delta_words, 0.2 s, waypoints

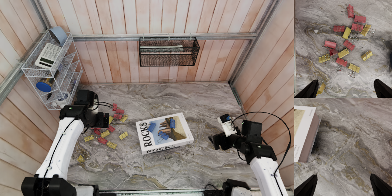R 346 736 375, -25 72 65, 93 1 36, 88. L -244 685 417, -1 91 41, 100 0 1, 88. Camera 886, 0 77 64, 100 1 0

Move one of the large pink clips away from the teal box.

done
